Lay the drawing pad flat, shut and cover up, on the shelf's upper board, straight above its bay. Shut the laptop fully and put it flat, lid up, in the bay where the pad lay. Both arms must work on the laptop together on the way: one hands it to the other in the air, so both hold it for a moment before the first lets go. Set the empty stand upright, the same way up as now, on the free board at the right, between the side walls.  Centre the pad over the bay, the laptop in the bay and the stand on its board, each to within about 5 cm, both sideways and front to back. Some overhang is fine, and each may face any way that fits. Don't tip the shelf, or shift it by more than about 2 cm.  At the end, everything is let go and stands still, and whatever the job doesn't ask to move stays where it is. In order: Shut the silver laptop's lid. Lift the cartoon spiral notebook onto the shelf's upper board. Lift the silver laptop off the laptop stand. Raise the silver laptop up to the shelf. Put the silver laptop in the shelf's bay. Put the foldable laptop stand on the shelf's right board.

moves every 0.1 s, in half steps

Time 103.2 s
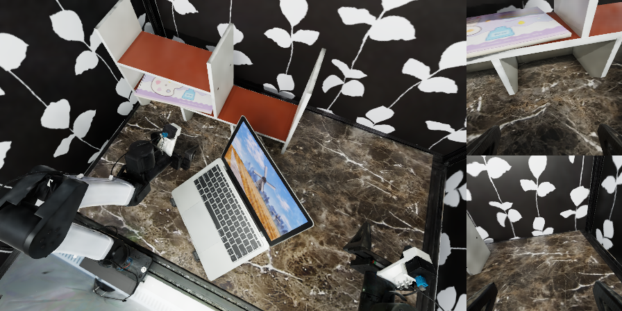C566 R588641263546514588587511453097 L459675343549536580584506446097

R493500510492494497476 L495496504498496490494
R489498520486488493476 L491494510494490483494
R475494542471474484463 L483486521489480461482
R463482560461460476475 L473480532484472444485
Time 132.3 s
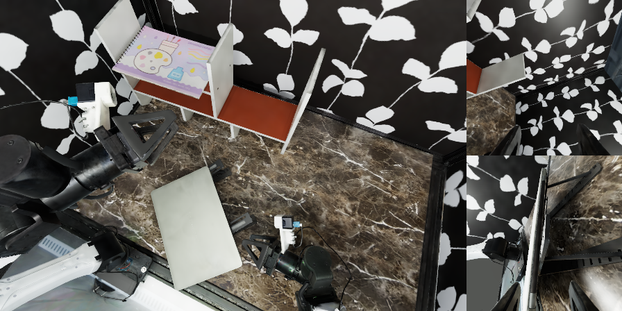C566 R508671262415525547542585532048 L477581301580497560518406471056

R487486475524480500500
R493490484513490501500
R496494486509494500500
R499498487504496500500
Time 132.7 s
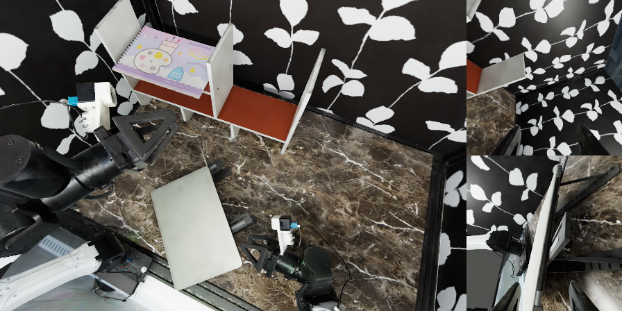C566 R507670261413521544541582540048 L477581301580497560518406471056

R499500487
R499502487
R500502491
R499502494
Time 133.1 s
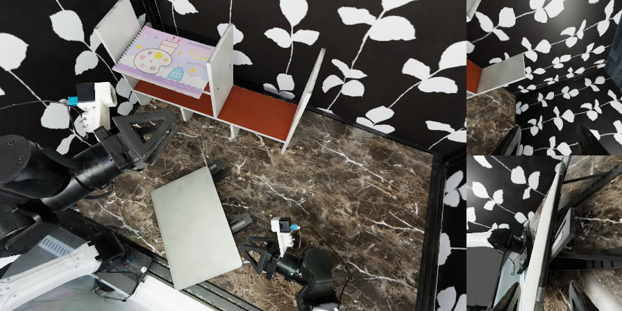C566 R507670259412521544540582541048 L477581301580497560518406471056

hold
hold
hold
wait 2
R495502498491502504500
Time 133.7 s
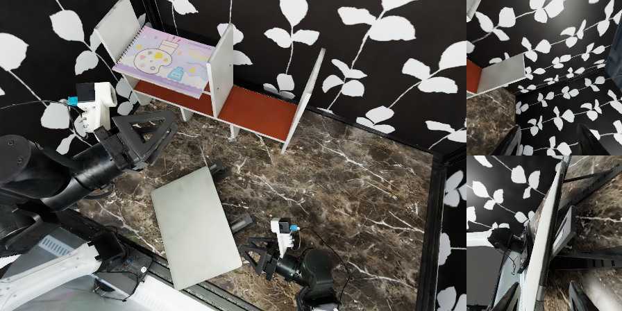C566 R507670259412521543540582541048 L477581301580497560518406471056

R488504497484502509500
R474512492468506516500
R465518491456512524500
R461522491453514523500
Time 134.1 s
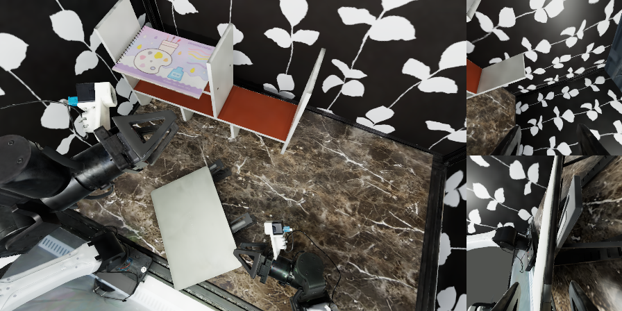C566 R501672255410521539533590529048 L477581301580497560518406471056

R460516498460518522500
R466506507477518517500
R471502509488516512500
R487496515494514507500
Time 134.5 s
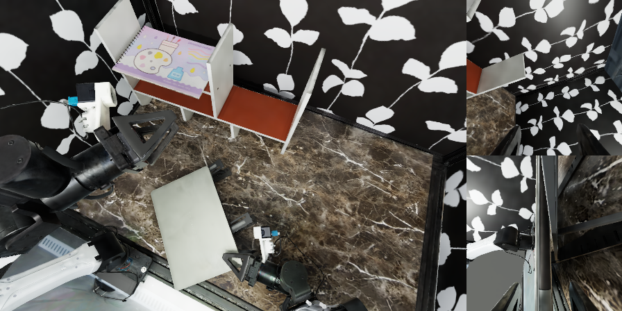C566 R494675252410520538528595516048 L477581301580497560518406471056

R499494518498514505500
R506496517499512503460
R507498515498510501460
R505504511498508501473
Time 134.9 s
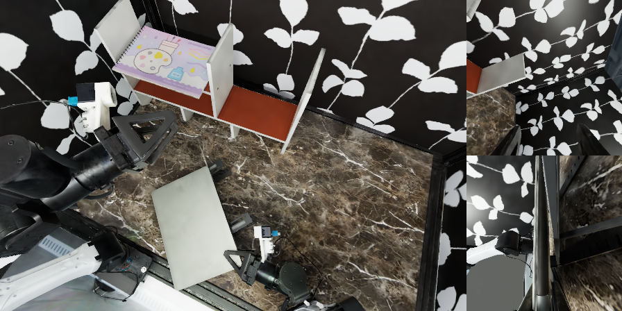C566 R494675254411520541528595514013 L477581301580497560518406471056

R504500509500506500488
R501498508501504502489
R501498508501504502489
R501498508
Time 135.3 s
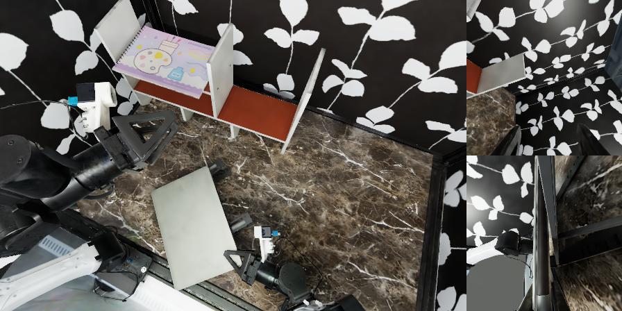C566 R494675254411520541527595514012 L477581301580497560518406471056

R501496508
R501496508
R503496507
R503496507
R503496507
R502496505
R501496506
R500496504
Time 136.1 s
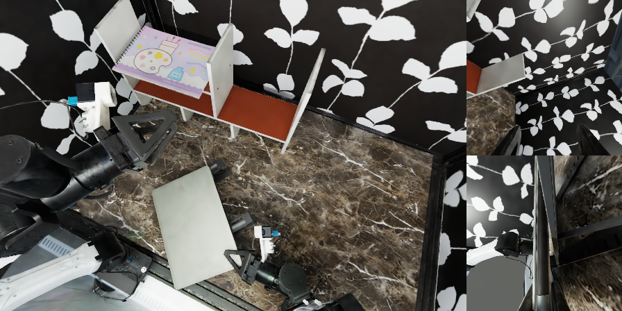C566 R494675254411519542528595514012 L477581301580497560518406471056

R502498504
hold
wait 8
R494458501510498509490
R489418500522496519490
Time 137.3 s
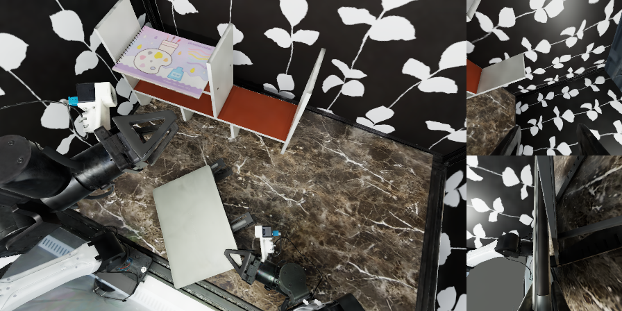C566 R495675254412519543528595514012 L477581301580497560518406471056

R488382499525494526490
R491348495533492534490
R495322494538492536490
R499304492545490537490
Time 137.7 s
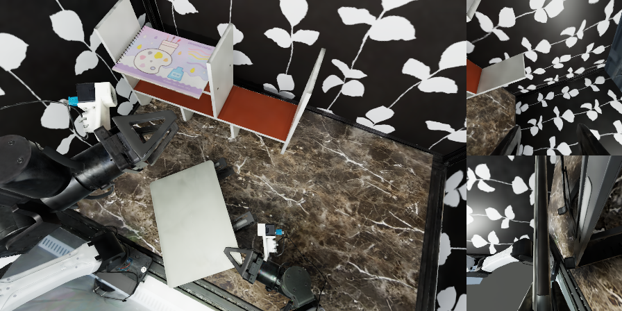C566 R495664255412513545518598508012 L477581301580497560518406471056

R501296502557498534490
R502298514565508532490
R503302531568522531490
R508298542574536533490
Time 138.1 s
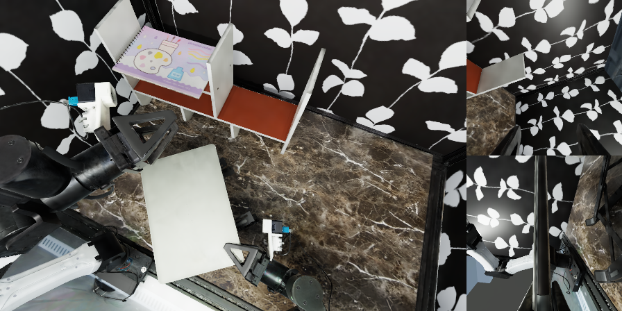C566 R495648258414499551509598517012 L477581301580497560518406471056

R517286547575544535490
R524272544576548538490
R533258540576552543490
R542248536577556545490
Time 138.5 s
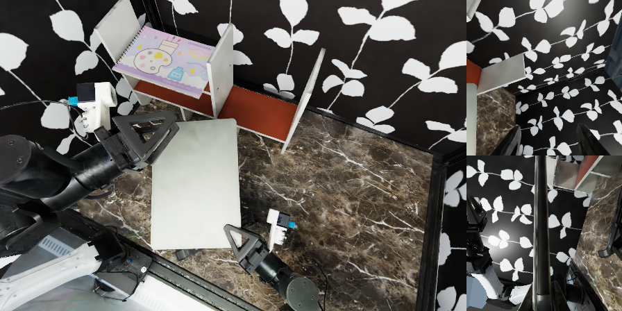C566 R496637268427489568508597524012 L477581301580497560518406471056

R550248533572558544490
R557250529568560544490
R563260529560560541490
R568272529554562537490
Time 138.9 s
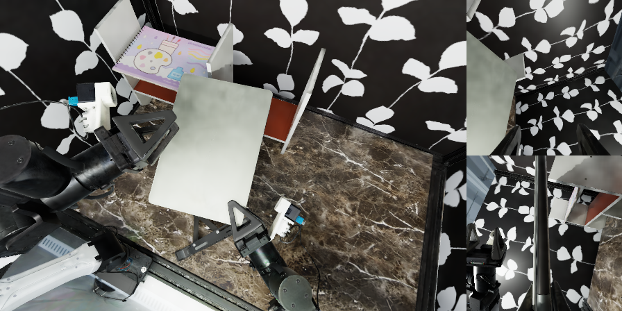C566 R499622279449477583507595530012 L477581301580497560518406471056

R568288531544562531490
R567304532536562526490
R563320533527560521490
R559336535518560516490
